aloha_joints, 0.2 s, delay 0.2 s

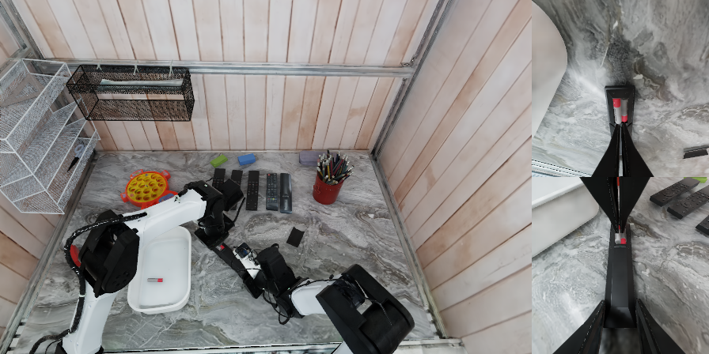R joints 39 93 24 28 -8 -8, 265 -58 20, 50 58 -64, 76 -65 0, 40. L joints -39 127 104 -66 1 -87, 338 30 45, 1 -3 -100, 75 -66 3, 3. Camera -86 -97 879, 64 -1 -77, 2 -100 3
[-0.675, 2.221, 1.821, -1.148, 0.021, -1.522, 0.04, 0.687, 1.621, 0.426, 0.484, -0.131, -0.131, 0.43]

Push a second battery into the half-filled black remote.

[-0.678, 2.234, 1.805, -1.138, 0.004, -1.542, 0.03, 0.687, 1.621, 0.426, 0.484, -0.131, -0.131, 0.29]
